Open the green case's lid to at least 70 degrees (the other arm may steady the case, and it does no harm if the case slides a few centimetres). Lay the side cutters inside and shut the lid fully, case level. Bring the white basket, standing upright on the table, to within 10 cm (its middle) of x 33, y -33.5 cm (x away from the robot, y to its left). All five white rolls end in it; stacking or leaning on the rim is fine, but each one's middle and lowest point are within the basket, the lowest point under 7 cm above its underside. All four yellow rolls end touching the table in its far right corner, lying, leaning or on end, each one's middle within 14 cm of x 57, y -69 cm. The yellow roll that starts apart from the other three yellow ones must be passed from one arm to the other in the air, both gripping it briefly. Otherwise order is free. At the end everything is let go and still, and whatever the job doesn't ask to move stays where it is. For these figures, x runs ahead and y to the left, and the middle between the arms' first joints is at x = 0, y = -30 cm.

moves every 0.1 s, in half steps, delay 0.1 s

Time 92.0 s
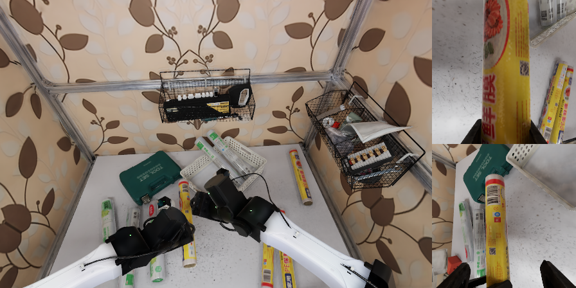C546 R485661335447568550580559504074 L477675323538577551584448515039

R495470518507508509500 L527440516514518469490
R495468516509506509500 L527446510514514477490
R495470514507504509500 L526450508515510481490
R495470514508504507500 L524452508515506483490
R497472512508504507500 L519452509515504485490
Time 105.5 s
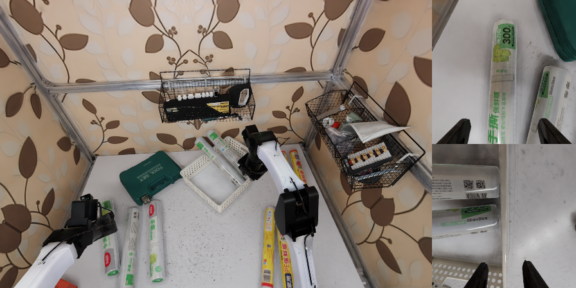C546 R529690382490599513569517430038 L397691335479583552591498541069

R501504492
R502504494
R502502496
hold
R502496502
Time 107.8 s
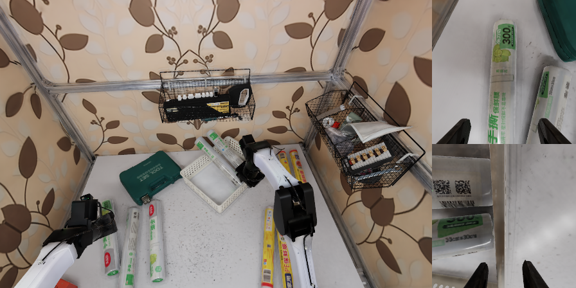C546 R528703382490599512570515430038 L397691335479583552591498541069

R494520502
R494518500
R496516500
R500508498
hold
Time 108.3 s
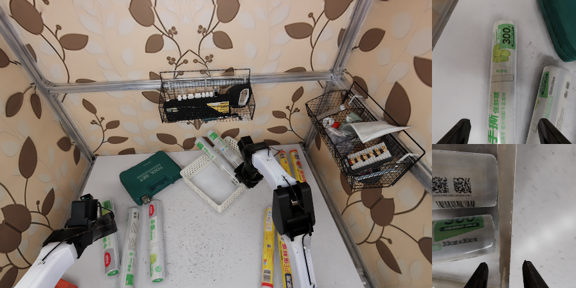C546 R527705383490599511571515431038 L397691335479583552591498541069

hold
R502498500
R502496500
hold
R502496500
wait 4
R502498500500500502462
R502498500500500502462
R502498500500500502484
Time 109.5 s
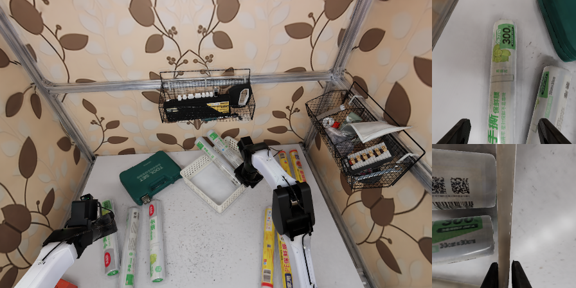C546 R527706382490599511571515431010 L397691335479583552591498541069

R500498500500500502495
R500498500500500500495
R500498500500500500495
R489498477500504500495
R481498455498508500495
R471498430498514500495
R457498419498516498495
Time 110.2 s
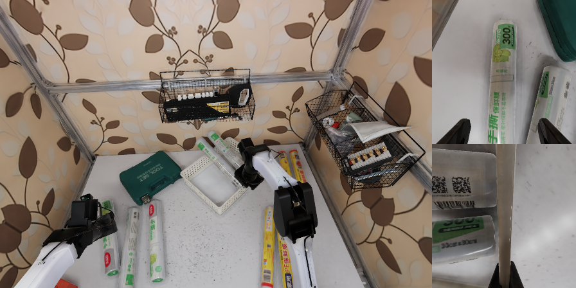C546 R527706378491599511569515429005 L397691335479583552591498541069

R450498414498518498495
R448498414498518500495
R450498412496520500495
R454498413496520500495
R454498411496522500495
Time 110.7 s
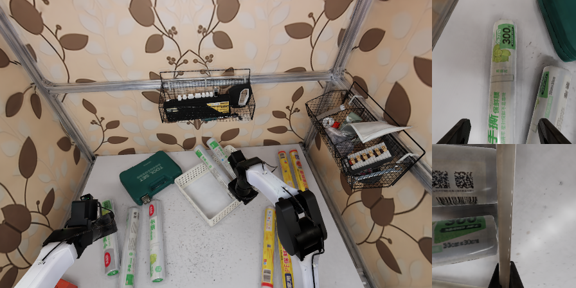C546 R520706364493599512562514423005 L397691335479583552591498541069

R454498409496522500495
R454498409496524500495
R456498409496524500495
R458498409498524500495
R460498407498524500495
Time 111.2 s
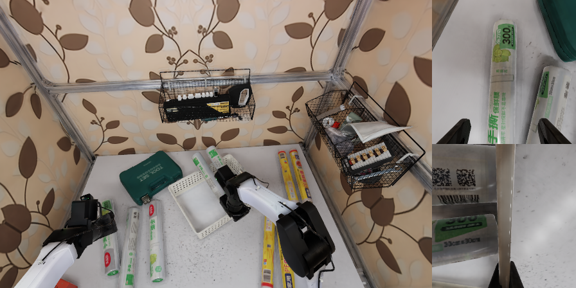C546 R511706348495599512554513417005 L397691335479583552591498541069

R462498411498524500495
R462498413498526502495
R469498428498522502495
R476498440498520502495
R486498463498516502495
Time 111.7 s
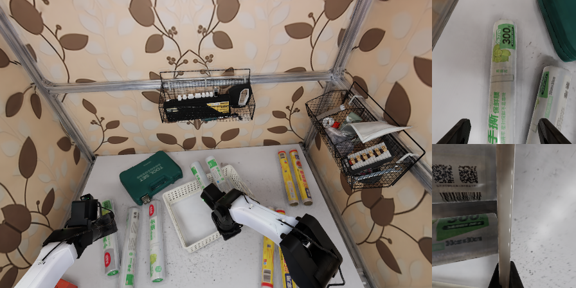C546 R504706332497599513545513412005 L397691335479583552591498541069

R493498478496512502495
R497498484496510500495
R499498486496508500495
R499498486496508502495
R499498486496508502495
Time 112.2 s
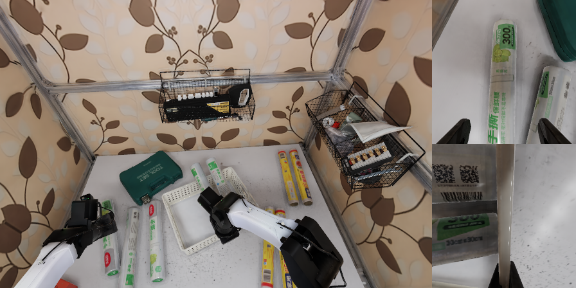C546 R503706331497599513543513411005 L397691335479583552591498541069

R499498486496508500495
R501498488496506500495
R503498492
R504498494
R504498496
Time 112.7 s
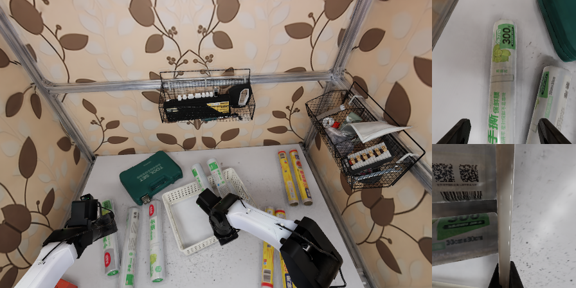C546 R502706330497599513541513410005 L397691335479583552591498541069

R504498496
R504498496
R504498496
R504498496
R502498498
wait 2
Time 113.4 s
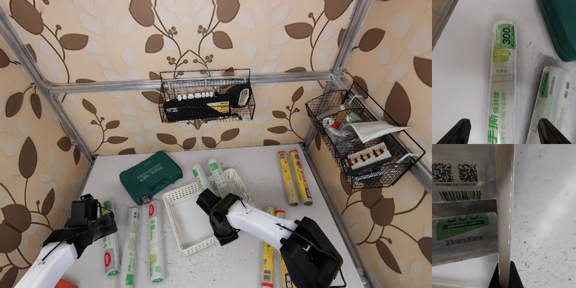C546 R503706330498599512540512409005 L397691335479583552591498541069

hold
hold
R500498500502500500525
R500498500502500500525
R498498504502498502518
R493498516508496503500
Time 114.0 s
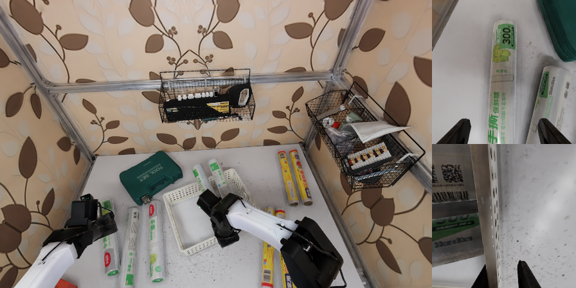C546 R504706327499600508538508408028 L397691335479583552591498541069

R491498517510494503500
R491498517510494503500
R495468512508496503500
R500436506506496500500
R526410496511484493500
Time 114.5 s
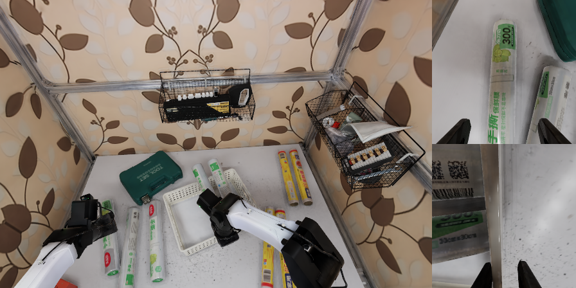C546 R503703328497599510539511409028 L397691335479583552591498541069

R551398487517470483500
R584434477520456471500
R598470476523446461500
R604504479523440455500
R603520483523438451500
